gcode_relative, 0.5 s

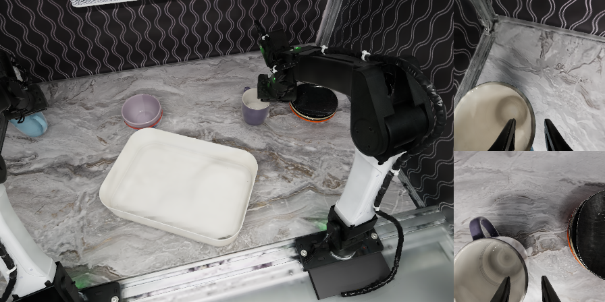R 427 -262 103, 48 -8 -88, -25 -97 -5, 32. L 546 412 102, 61 19 -77, 28 -96 -2, 33. Camera -128 1 723, 54 -13 -84, -23 -97 0

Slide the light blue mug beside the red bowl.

T1 G91 G1 X3.2 Y0.1 Z-6.2 A0.0 B0.1 C0.0 S32.2
T2 G91 G1 X3.0 Y0.3 Z-3.5 A0.0 B0.0 C0.0 S32.4
